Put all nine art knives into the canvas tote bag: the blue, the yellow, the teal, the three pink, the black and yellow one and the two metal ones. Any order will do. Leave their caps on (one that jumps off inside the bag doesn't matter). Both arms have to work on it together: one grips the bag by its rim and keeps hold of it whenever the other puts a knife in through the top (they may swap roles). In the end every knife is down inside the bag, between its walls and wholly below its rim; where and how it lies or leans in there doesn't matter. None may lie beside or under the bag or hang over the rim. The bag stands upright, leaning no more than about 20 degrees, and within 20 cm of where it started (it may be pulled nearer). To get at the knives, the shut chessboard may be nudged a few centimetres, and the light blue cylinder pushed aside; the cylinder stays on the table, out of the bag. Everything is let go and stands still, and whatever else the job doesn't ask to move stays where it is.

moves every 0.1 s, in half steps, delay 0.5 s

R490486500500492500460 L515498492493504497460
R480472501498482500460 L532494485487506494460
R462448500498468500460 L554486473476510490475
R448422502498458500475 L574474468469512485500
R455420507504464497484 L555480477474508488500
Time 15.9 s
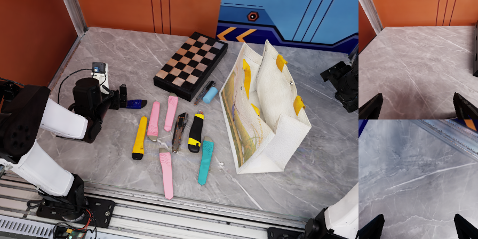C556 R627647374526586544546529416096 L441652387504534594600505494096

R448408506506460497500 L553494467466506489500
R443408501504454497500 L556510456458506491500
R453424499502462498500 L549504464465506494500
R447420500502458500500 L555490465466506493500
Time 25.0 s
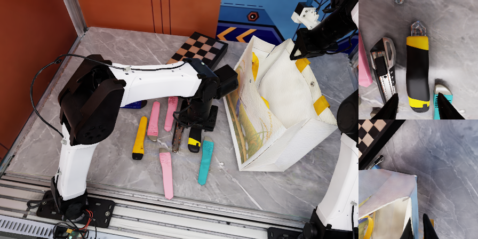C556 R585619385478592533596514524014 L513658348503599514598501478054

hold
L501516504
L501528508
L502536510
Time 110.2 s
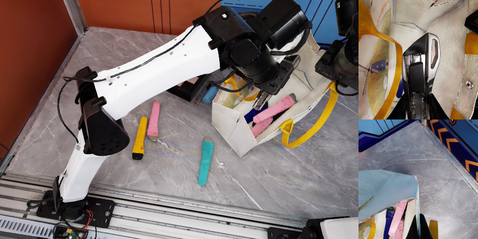C556 R594601348540578548572505431004 L555604346558574533564483425030

L564524518514514486490
L563522516514512484490
L561516516514512484490
L557510515514512484490
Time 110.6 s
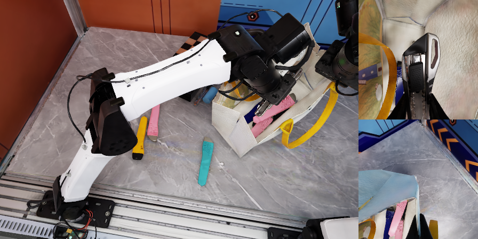C556 R594601348540578548572505431004 L561616348557576532561488421030

L555502513511510482490
L546490511509508482490
L542484509509508482490
L540482510509508482490
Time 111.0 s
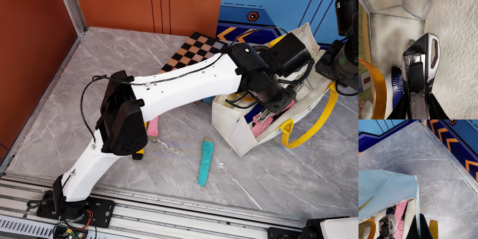C556 R594601348540578548572505431004 L566627350556576532557492418030

L538482510509506482490
L536486510508506485490
L534486511508506485490
L534486511508506485490
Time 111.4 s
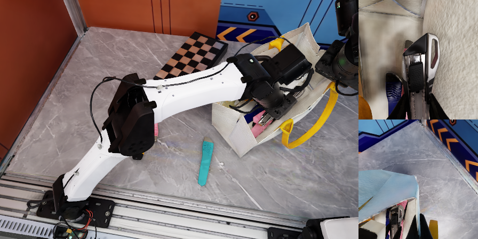C556 R594601348540578548572505431004 L570634351557576532554494416030

L534482511508506485490
L532476509506504485490
L530474509506504485490
L528468510506502485490
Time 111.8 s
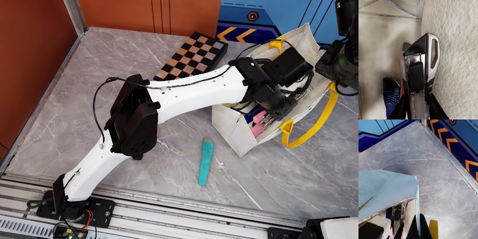C556 R594601348540578548572505431004 L571636352558575532553495415030

L528462508505502483490
L528460508505504483490
L528460508505504483490
L526462508506502485490
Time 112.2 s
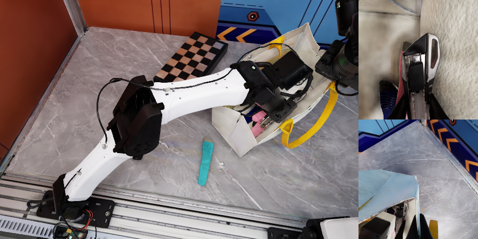C556 R594601348540578548572505431004 L572639352558575532552496415030

L521466507506502487490
L513476504503500491490
L504490501
hold
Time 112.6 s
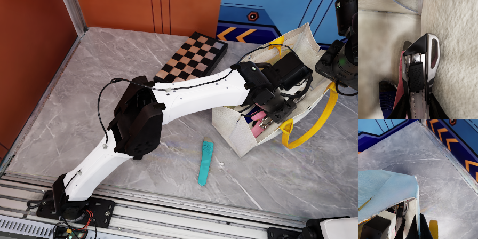C556 R594601348540578548572505431004 L573639353558575532552496414030

hold
hold
hold
L498502498500500500517
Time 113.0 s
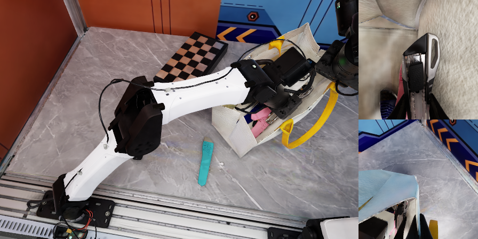C556 R594601348540578548572505431004 L576635354563570533551495414030

L498502498500500500517
L498502498500500500516
L497504494
L497506492
L495508495
L488488490496498503500
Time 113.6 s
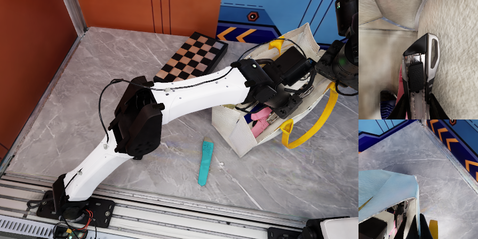C556 R594601348540578548572505431004 L576634354563570533551495414031

L480470487494496501500
L465434481492490501500
L449400476492486499500
L440370469491482495500
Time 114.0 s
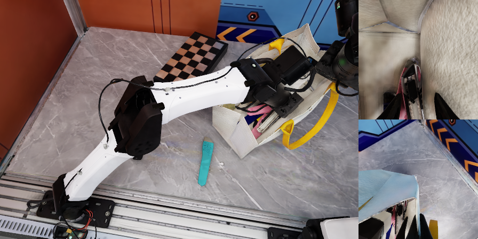C556 R594601348541578547572504431004 L576634355564569534551495414046

L434350466493480493500
L428352455493478495500
L423370448494478499500
L417406441493480505500
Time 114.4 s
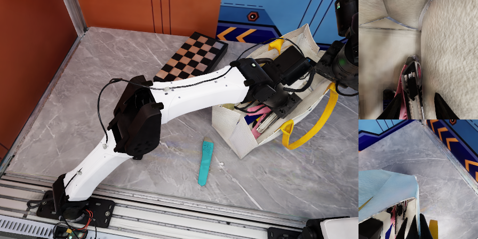C556 R594601348540578548572505431004 L574634354562571533553493415046

L415434439493482509500
L422452446494482511500
L419464448494482513500
L416472447494482515500
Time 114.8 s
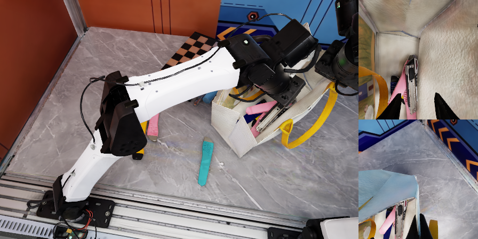C556 R593601348540578548572506431004 L567614349563570535559487420046

L417476451496484515500
L411476450496484513500
L407478450498482512500
L407484454498482512500
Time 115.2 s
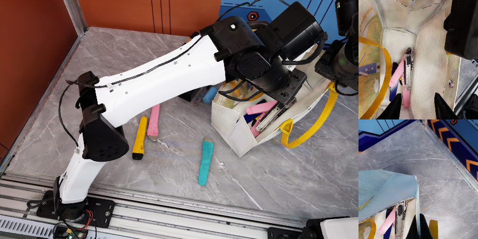C556 R593601348540578548572506431004 L559602340561570536562485423046

L408496456498482512500
L406512459498480514500
L411520464498480514500
L420534468498478512500
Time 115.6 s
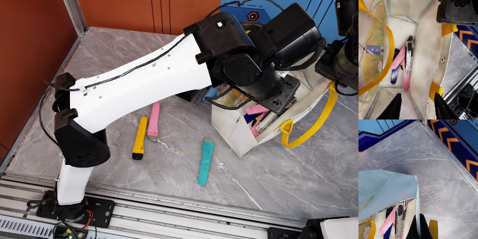C556 R594601348540578548572506431004 L549598330556575536567485427046

L425546474500478510500
L430554479500478510500
L445558487501476506500
L458558493502474502500
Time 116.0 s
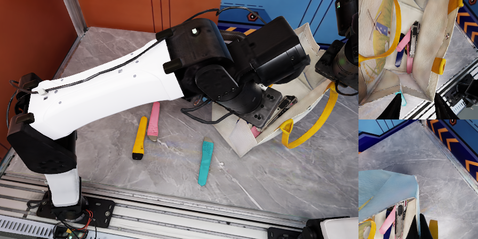C556 R594601348540578548572505431004 L538598322550578537572486432046

L463566496504474501500
L474540500506480501500
L481540505506480499500
L485544508506478499500
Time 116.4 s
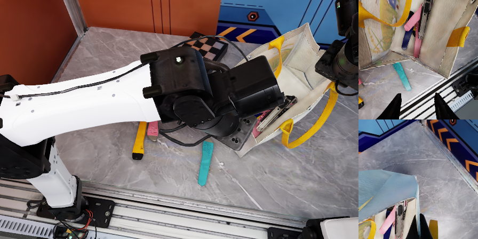C556 R594601348540578548572505431004 L527608315541583537577490437046

L477568508507476503500
L481550505507480505500
L485552508507480503500
L490558512507478503500
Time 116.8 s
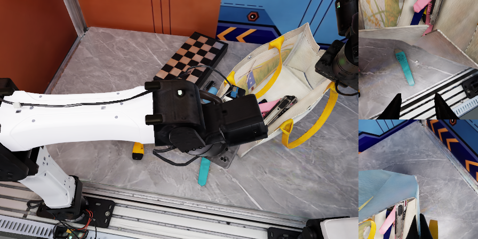C556 R594601348540578548572505431004 L522620313535585539583491444046

L484584513508476509500
L484568511508480511500
L488570512508480511500
L488566514508480509500
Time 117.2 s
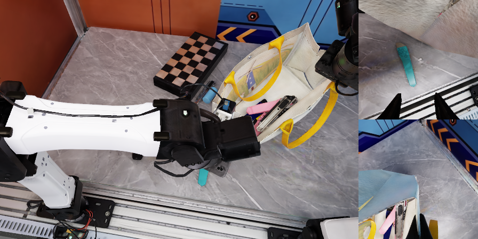C556 R594601348540578548572505431004 L520629312531586541587493451046

L484570515508480511500
L482568513508482513500
L484548511510486511500
L485538510510488509500
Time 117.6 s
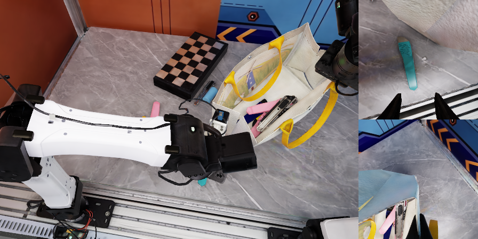C556 R594601348540578548572505431004 L519639312526586543591493459046

L484532511510490509500
L482534511510490511500
L480532511508490513500
L478530512508492513500
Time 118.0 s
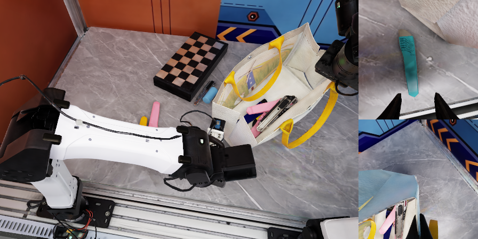C556 R594601348540578548572505431004 L519650313521587545594495467046

L477528510508492513500
L475528510510492513500
L477528510510494515500
L475524510510494515500
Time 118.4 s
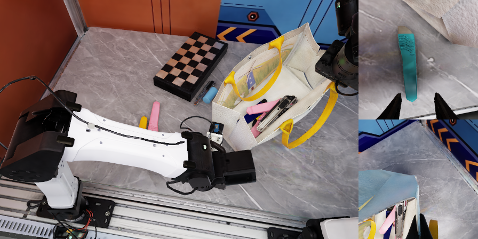C556 R594601348540578548572505431004 L520653313520587546595494470046

L477516510508496515500
L475512510508496513500
L475510510508498513500
L475510510508498513500
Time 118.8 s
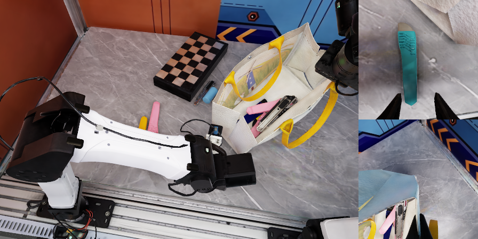C556 R594601348540578548572505431004 L520657313518587546596494473046

L475510510508498515500
L477510508508498513500
L481508505506498511500
L488502502503500508500
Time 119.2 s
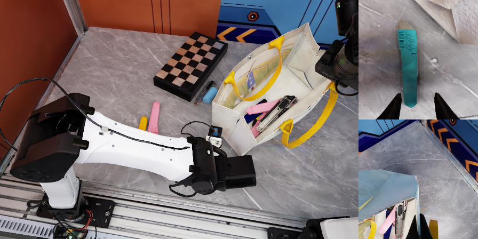C556 R594601348540578548572505431004 L520658313518587546596494474046

L492500501
hold
hold
hold
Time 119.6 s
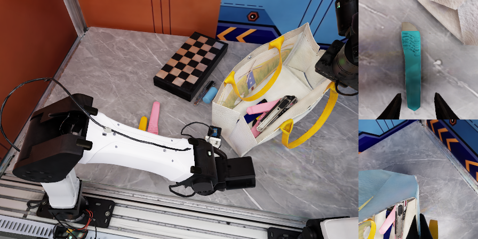C556 R594601348540578548572505431004 L518659314515586549597498474046

hold
hold
hold
hold
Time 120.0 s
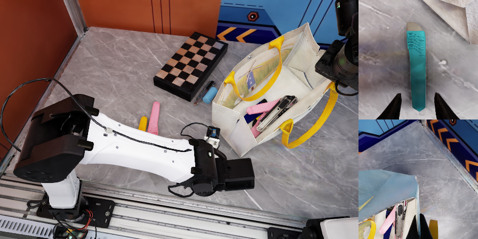C556 R594601348540578548572505431004 L517659315512586550597501475046

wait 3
L505514507
L506526513500498498500
L505534517
L503528516
L503522518
L507518515
L504520513
L502524514
L502522514
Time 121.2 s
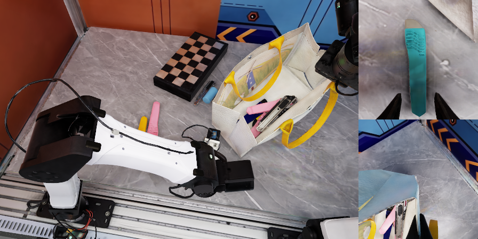C556 R594601348540578548572505431004 L517662315511586550597502474046

L505522515
L504518513
L502514510
L499508506
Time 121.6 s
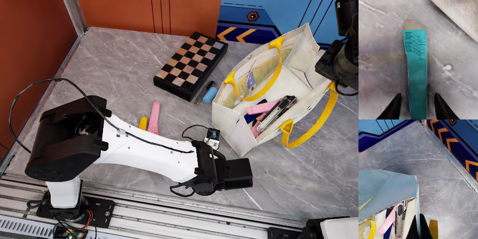C556 R594601348540578548572505431004 L517664317512586550597502474046

L499506504
L499506504
L499506504
L499504504
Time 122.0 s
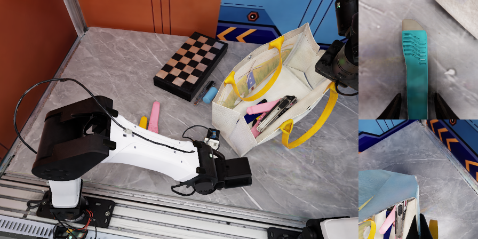C556 R594601348540578548572505431004 L518667318512585551597502475046

hold
hold
hold
hold
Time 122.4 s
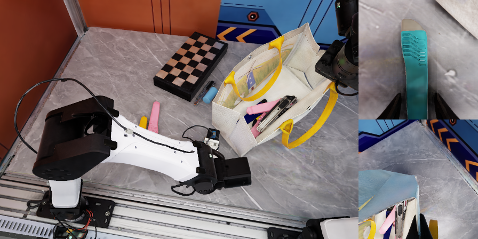C556 R594601348540578548572505431004 L518668319512585551597501474046

hold
L500502498500500500460
L500502500500500500460
L500500500500500500474
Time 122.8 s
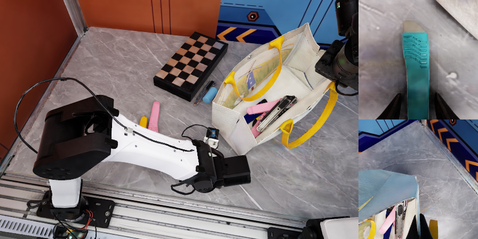C556 R594601348540578548572505431004 L518668319512585550597501475046

L500500500500500500474
L500500500500500500474
L498476498
L497450496
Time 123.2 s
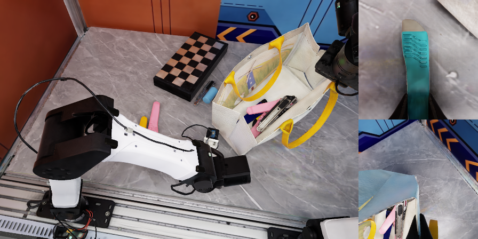C556 R594601348540578548572505431004 L518668319512586550597501475027

L492408485501506496490
L486366474503510491490
L481336459504518485490
L479330447505524483490
L466344439506530485490
L455358436506532487490
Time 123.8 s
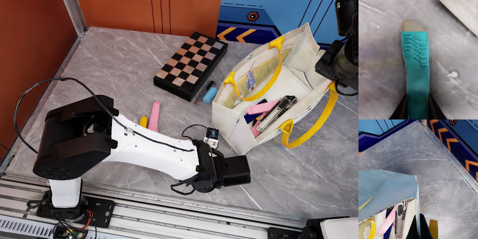C556 R594601348540578548572505431004 L517667319511586550597502475027

L456358440508534487490
L463352445508536485490
L481342459509536482490
L491338471509536482490
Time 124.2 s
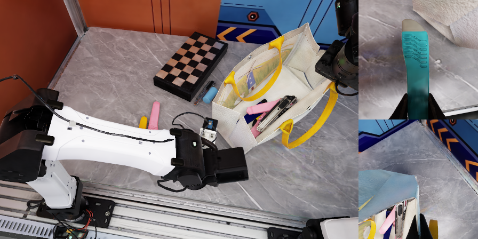C556 R594601348540578548572505431004 L514647313521585549594496467027

L513344494510532484490
L530352511510530486490
L554374534510524488490
L572398555511518490490
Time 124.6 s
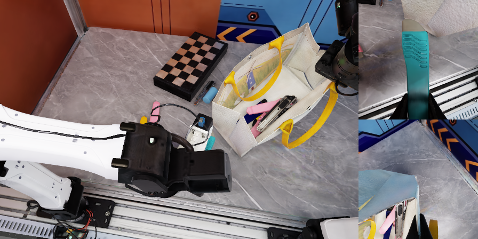C556 R594601348540578548572505431004 L509627304535582546586491451027

L574432557509516494490
L571446551507514495490
L564448542505514491490
L564446544504512489490
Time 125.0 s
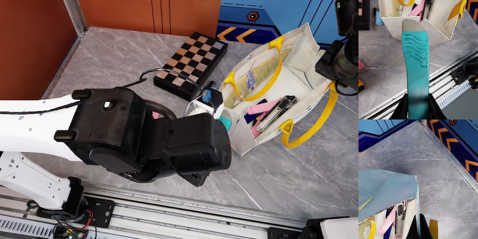C556 R594601348540578548572505431004 L511607302548577542578485439027

L565448548504510487490
L562454545504510487490
L564462544504510489490
L566466546504512489490
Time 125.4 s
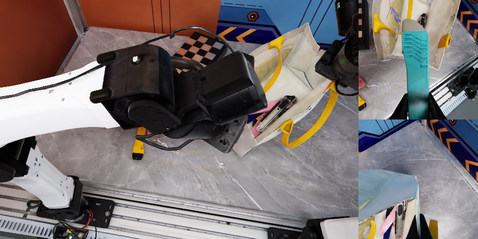C556 R594601348540578548572505431004 L524596313551575543574487434027

L564466544504510487490
L562478545504512489490
L564488544505514491490
L563490540505514491490
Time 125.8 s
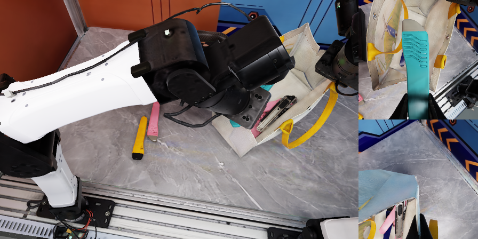C556 R594601348540578548572505431004 L534593322553574542572487432027

L561506537503514493490
L556518531503516495490
L549518526501514494490
L552520530503514491490
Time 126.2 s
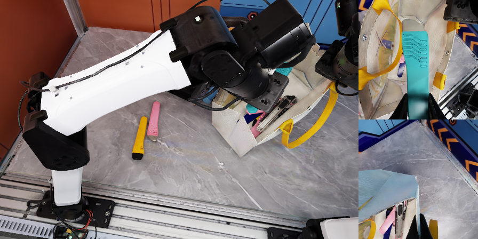C556 R594601348540578548572505431004 L544594330555573541570487430027

L556520533504512489490
L556514531504512487490
L556522535504508489490
L555526538506508489490
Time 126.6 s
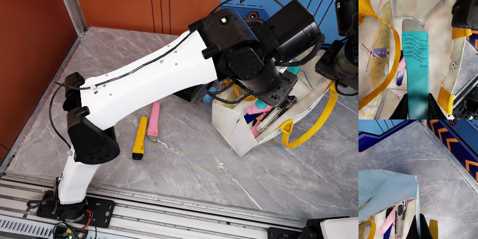C556 R594601348540578548572505431004 L551602337553576537567489427027

L550516536506506487490
L552520532508504487490
L553530528508504489490
L550530522508504489490
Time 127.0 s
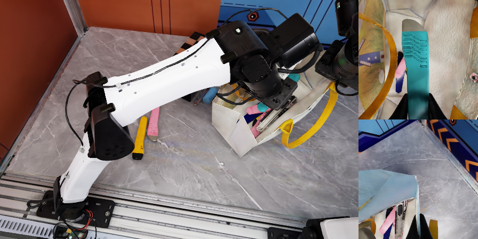C556 R594601348540578548572505431004 L556612342551579534564491424027

L547536517507504491490
L543532513507502493490
L543522513509502490490
L538516512509502490490
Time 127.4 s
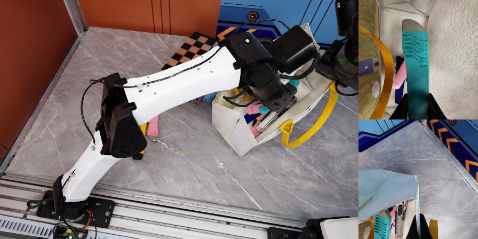C556 R594601348540578548572505431004 L561621347550580533563492423027

L534502509510502488490
L532496507510500488490
L529494505509500490490
L531494505509500490490
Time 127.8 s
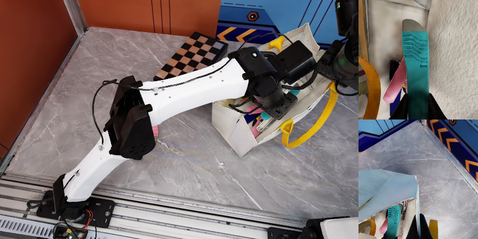C556 R594601348540578548572505431004 L565630348549581533562494422027

L529494503509500490490
L531490503508502489490
L529490501509502490490
L529494501507502491490
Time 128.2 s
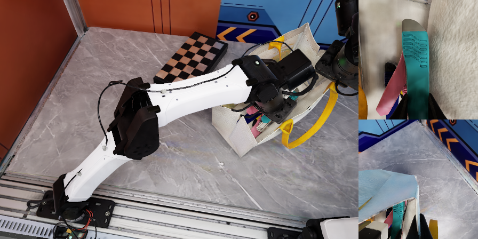C556 R594601348540578548572505431004 L567636349549581533562495422027

L524492500507502491490
L522490496505502493490
L520490497505502493490
L519490495505502493490
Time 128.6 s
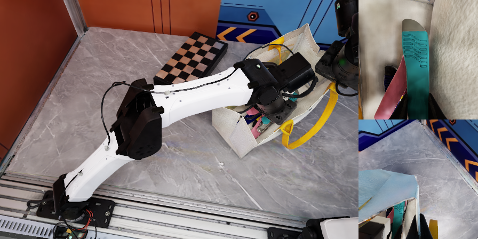C556 R594601348540578547572505431004 L568638350549580534562496422027

L519490495505502493490
L519490495505502493490
L517490495503502493490
L514490498
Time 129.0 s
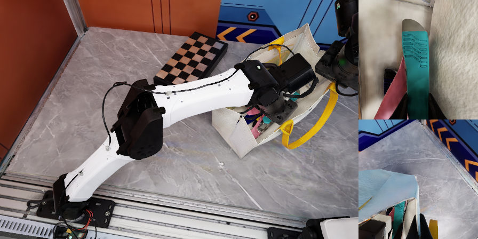C556 R594601348540578547572505431004 L569639351549579535562496422027

L508490499
L504490501
L502490502
L502490502
L502490502
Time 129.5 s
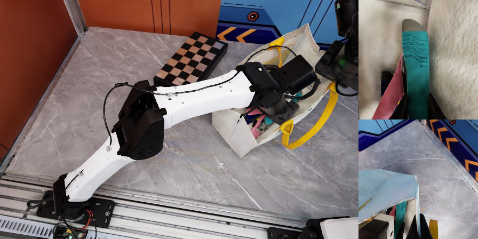C556 R594601348540578547572505431004 L571639350551578536562496421027

L502490502
L502492502
L500496500
hold
L500500500500500500519
L500500500500500500519
